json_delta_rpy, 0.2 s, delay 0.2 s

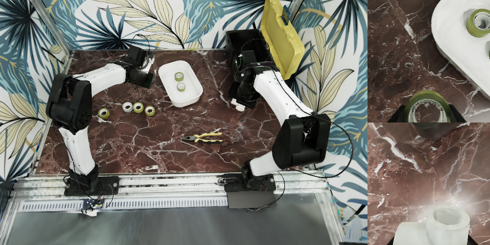R 290 -279 147, 22 -6 -97, -44 -90 -5, 58. L 457 104 86, 50 -22 -84, -40 -91 0, 44. Camera -174 -34 842, 47 -2 -88, -3 -100 1

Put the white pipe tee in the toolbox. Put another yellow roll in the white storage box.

{"right": {"position": {"x": 14.5, "y": -7.7, "z": 7.9}, "rotation": {"roll": -0.2, "pitch": -0.1, "yaw": 0.6}, "grip": 0.52}, "left": {"position": {"x": 5.7, "y": -8.2, "z": 6.6}, "rotation": {"roll": -0.2, "pitch": -0.2, "yaw": -0.6}, "grip": 0.36}}
